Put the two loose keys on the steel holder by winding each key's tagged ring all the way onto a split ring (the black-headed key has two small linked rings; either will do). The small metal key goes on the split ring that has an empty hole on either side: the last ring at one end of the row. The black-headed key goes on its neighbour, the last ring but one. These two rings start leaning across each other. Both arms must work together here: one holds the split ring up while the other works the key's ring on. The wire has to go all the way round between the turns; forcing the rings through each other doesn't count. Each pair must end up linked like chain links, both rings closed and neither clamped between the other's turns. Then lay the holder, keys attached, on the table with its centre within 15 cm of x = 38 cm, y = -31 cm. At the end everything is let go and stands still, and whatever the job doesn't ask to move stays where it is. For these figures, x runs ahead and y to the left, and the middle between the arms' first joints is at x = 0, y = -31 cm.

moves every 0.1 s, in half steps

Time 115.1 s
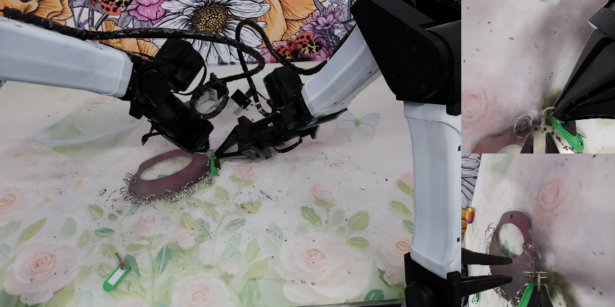C545 R490621376414552502548577543002 L487616375533590529573495431011

L504526498478502503500
L504524498478502503500
L504522500480502503500
L502520498484502501500
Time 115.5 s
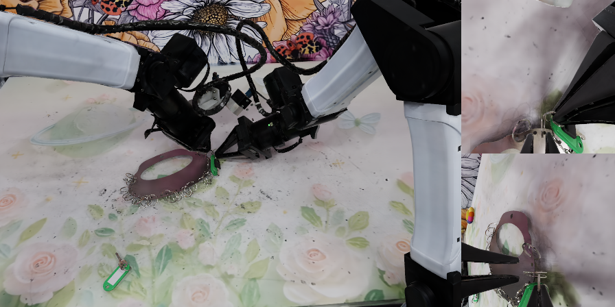C545 R490621376414552502548577543002 L488617376532592523573492432011

L502520494486502501500
L500520496490502501500
L504518500492502502500
L504518502494502500500
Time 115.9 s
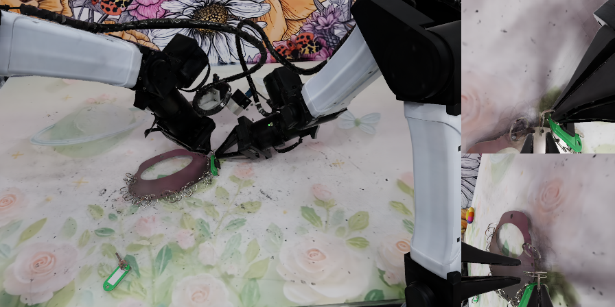C545 R490621376414552502548577543002 L488618375532593520572489432011

L502514500
L500508498
hold
hold
